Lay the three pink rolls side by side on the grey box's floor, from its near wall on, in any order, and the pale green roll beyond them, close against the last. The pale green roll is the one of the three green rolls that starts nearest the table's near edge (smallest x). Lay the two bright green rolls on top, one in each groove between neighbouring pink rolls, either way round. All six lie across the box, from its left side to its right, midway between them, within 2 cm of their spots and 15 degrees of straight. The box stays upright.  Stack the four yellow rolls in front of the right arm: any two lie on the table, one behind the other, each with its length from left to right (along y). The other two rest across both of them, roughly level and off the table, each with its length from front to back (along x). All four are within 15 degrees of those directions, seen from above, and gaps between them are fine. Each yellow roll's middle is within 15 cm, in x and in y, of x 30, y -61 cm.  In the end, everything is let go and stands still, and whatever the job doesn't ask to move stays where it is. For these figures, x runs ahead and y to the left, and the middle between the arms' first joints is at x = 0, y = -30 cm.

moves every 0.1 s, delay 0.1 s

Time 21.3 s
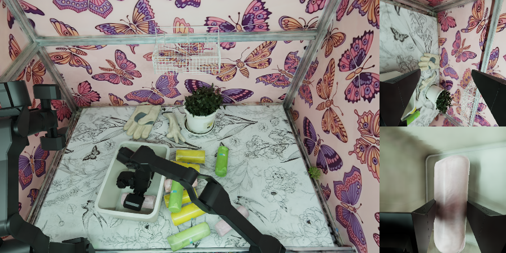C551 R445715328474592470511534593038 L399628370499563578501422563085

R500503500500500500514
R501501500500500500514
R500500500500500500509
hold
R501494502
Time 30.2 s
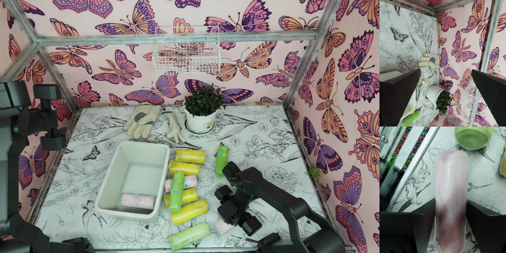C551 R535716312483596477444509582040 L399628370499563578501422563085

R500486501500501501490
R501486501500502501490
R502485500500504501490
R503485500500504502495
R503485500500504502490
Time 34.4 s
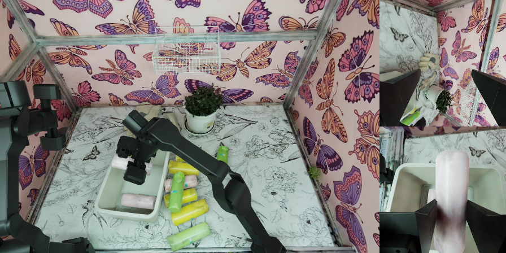C551 R445672344445583501508504600034 L399628370499563578501422563085

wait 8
R500506500499500499500
R500512501498500497500
R500516500498500496500
R500516500498500497500
R500515500498500497500
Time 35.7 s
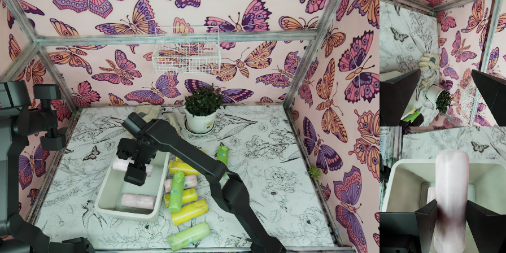C551 R445677344448585499508506599034 L399628370499563578501422563085

R500516500497500497500
R500515499497500496500
R500515500498500496500
R499515500498500497500
R500515500498500497500
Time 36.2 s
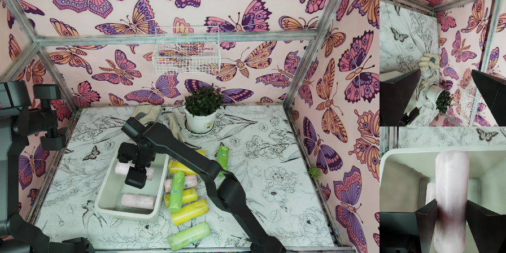C551 R445683344453588496508509599034 L399628370499563578501422563085

R500515499498500497500
R500516500497500496500
R500516500497500496500
R500515501498500497500
R500514499498500497500
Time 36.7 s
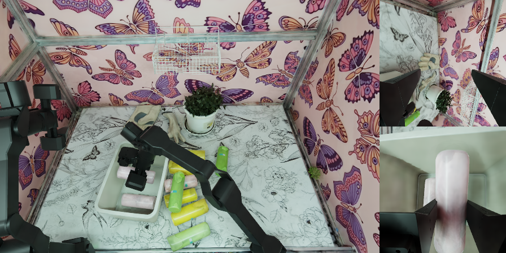C551 R445691344458590492509513599034 L399628370499563578501422563085

R501516499497500496500
R500515500498500497500
R500515501498500498500
R499514500498500498500
R500516500498500497500
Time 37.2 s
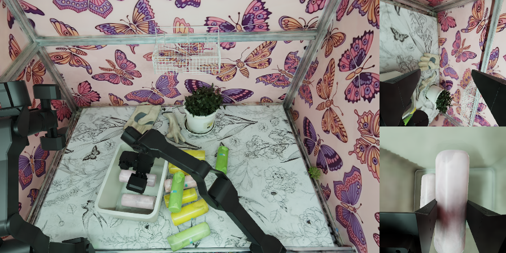C551 R446699344463592488510516598034 L399628370499563578501422563085

R499515500
R500515500499500498500
R501515501498500497500
R500514500498500497500
R500514500
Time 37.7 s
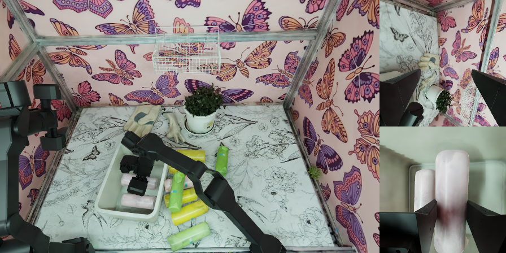C551 R446706344466593486510518598034 L399628370499563578501422563085

R500515500499500498500
R500516500498500498500
R499514501499500498500
R500515500498500498500
R500511498
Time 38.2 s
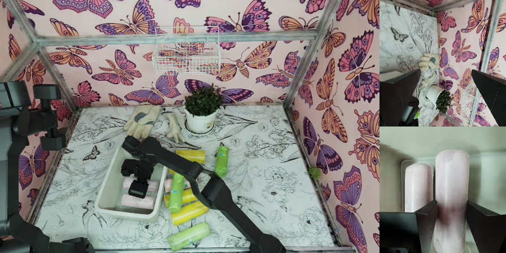C551 R446714344470594484511520597034 L399628370499563578501422563085

R499507496
R498502491
R498500487
R498500484
R498500485
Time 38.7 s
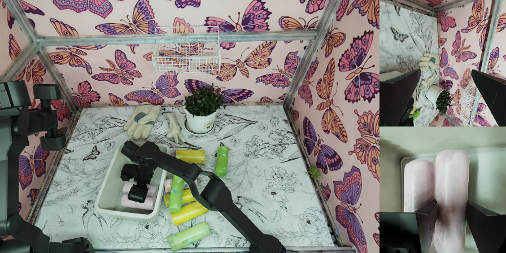C551 R445716340470594483511521597034 L399628370499563578501422563085

R499501485
R499501485
R498500485
R499500490
R500502496
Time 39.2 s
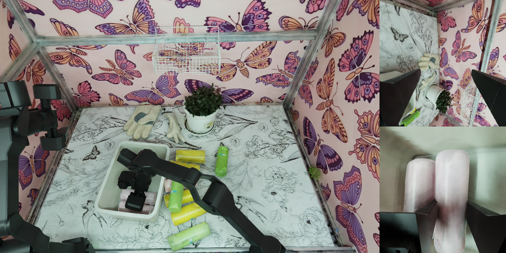C551 R444716332470594483511521597034 L399628370499563578501422563085

R500502499
R500501500500500500518
R501501499500500500518
R501501500500500500510
hold
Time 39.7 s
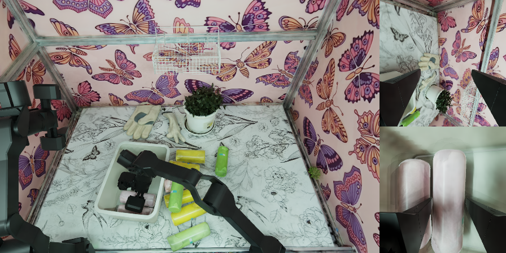C551 R444717332470594484511521597051 L399628370499563578501422563085

R500493501
R501488502
R501485503
R502486504
R502485503
